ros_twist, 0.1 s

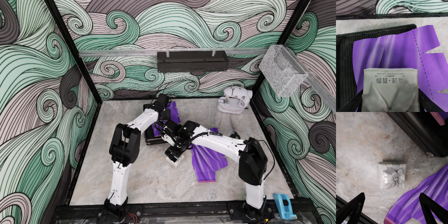R 258 28 109, 12 13 -98, 73 -68 0, 93. L 519 107 91, 58 -4 -82, -6 -100 1, 71. Camera -116 75 884, 64 -1 -77, -2 -100 -1

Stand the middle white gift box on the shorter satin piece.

right_twist: {linear: {x: 0.001, y: 0.002, z: -0.004}, angular: {x: 0.00, y: 0.00, z: 0.00}}
right_gripper: {position: 0.094}
left_twist: {linear: {x: -0.005, y: -0.001, z: 0.003}, angular: {x: 0.00, y: 0.00, z: 0.00}}
left_gripper: {position: 0.068}
